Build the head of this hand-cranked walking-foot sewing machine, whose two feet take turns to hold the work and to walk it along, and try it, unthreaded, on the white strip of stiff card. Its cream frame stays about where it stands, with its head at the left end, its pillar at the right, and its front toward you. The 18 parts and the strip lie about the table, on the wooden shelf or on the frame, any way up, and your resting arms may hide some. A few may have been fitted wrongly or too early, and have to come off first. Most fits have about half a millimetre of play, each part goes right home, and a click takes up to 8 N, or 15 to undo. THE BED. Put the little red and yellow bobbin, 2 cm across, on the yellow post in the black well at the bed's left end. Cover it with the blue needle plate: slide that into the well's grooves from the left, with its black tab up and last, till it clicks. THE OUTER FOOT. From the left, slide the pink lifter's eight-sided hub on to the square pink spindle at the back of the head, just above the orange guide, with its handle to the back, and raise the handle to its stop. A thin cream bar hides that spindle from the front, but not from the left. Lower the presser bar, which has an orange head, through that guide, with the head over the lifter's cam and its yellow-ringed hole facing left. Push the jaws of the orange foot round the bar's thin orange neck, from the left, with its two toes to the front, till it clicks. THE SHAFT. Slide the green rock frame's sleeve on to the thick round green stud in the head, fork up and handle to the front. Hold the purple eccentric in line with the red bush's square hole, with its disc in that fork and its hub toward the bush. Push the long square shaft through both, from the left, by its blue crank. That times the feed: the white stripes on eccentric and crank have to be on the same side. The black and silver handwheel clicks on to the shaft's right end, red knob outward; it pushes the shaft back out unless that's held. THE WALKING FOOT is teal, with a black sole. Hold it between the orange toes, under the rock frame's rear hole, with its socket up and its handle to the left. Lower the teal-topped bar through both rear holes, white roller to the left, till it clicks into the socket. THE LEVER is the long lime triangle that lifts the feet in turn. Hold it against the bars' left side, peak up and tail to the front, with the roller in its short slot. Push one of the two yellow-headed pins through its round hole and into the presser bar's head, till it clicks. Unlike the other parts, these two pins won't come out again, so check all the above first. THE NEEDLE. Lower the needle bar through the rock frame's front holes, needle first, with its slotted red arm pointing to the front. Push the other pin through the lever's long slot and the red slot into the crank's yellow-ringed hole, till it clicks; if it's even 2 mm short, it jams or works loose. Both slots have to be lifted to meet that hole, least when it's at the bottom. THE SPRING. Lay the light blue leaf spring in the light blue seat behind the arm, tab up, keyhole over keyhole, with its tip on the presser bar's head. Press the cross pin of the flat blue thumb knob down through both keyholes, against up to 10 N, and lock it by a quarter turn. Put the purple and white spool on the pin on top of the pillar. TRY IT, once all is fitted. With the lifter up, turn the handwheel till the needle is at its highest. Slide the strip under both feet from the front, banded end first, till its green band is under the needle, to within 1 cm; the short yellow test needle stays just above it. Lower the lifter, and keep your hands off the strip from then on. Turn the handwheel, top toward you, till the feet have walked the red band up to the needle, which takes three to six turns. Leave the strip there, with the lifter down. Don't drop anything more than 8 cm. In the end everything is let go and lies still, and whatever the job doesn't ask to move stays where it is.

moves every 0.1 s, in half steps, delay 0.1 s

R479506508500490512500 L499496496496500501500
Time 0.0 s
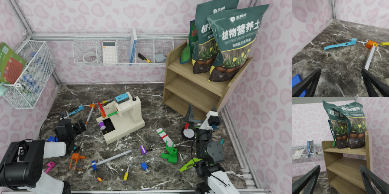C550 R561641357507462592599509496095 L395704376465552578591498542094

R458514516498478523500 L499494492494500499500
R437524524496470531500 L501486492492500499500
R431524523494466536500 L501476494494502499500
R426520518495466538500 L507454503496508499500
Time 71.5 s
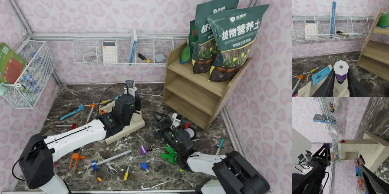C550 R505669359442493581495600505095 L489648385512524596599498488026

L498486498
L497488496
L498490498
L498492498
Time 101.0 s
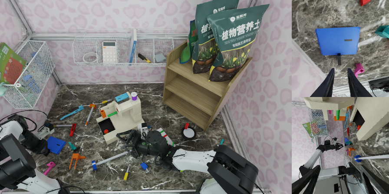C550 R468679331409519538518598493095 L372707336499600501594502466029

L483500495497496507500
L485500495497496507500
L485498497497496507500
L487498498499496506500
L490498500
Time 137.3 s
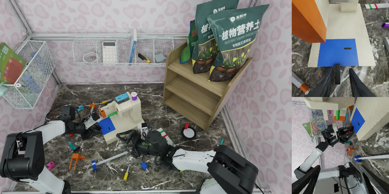C550 R468679331409519538518598493095 L438706364558574534552499414036

L490504502
L492502501
L496500501
hold
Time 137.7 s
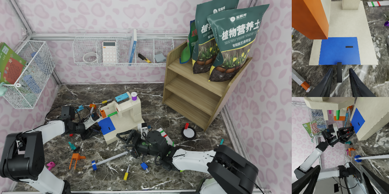C550 R468679331409519538518598493095 L436707364556575535553500415036

hold
hold
L489484482494500499500
L477470464489502498500
L459454465487492498500
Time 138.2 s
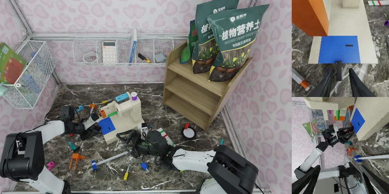C550 R468679331409519538518598493095 L435707363555576533554498416036

L452436472491484498500
L456442482491474496500
L459458487487464496500
L465474486482460493500
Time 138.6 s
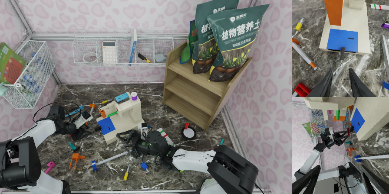C550 R468679331409519538518598493095 L426700360552578535563493422036

L465480486480456493500
L465482484479452494500
L466484482479452494500
L467486478478452492500
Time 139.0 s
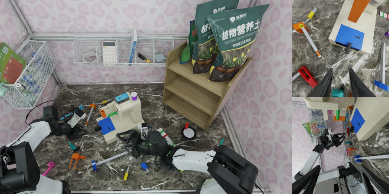C550 R468679331409519538518598493095 L420698360546580539578485439036

L469490475476452490500
L470494471476450490500
L474494468476452490500
L475496466476452490500
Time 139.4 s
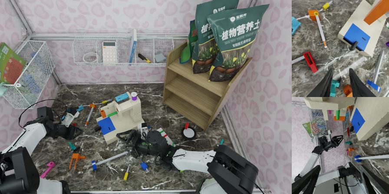C550 R468679331409519538518598493095 L415696358540582540588477458036

L475496464476452490500
L477498462474450491500
L478500459473450489500
L480500459475450488500
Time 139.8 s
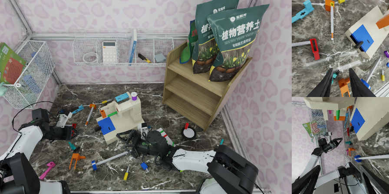C550 R468679331409519538518598493095 L410695355534585540594470483036

L480502459475450488500
L482504457476452490500
L482504457476452490500
L484504456476452490500
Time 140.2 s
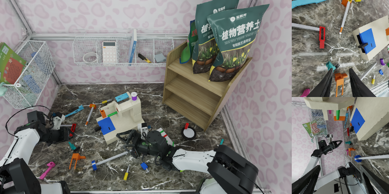C550 R468679331409519538518598493095 L406695351529588538593465510036

L483506454476450490500
L483506454476450490500
L483508454476450490500
L483508454476450490500
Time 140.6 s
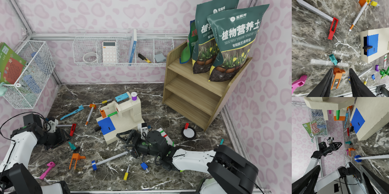C550 R468679331409519538518598493095 L401695346524591535585463538036

L485508454476450490500
L485510452478450492500
L485510452478450492500
L485510452478450492500
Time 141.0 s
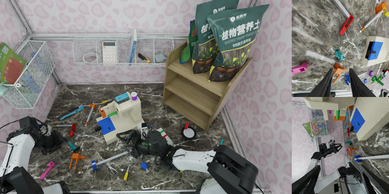C550 R468679331409519538518598493095 L397696341520593531571464561036

L485510454478450492500
L485512454478450492500
L485514452478450492500
L485514454479450494500
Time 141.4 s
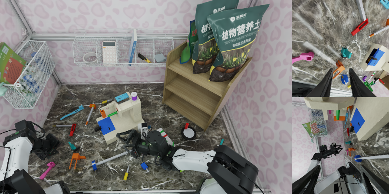C550 R468679331409519538518598493095 L393697335517595527552468579036

L485512454479450494500
L487512454481448495500
L485512454481448495500
L485514454481448495500
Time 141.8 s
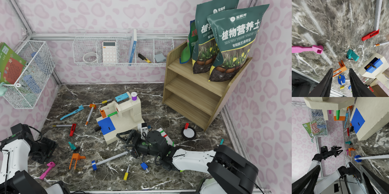C550 R468679331409519538518598493095 L390698330514596523529474592036

L486514456480448493500
L486516456481448495500
L486514458481448495500
L486514458481448495500
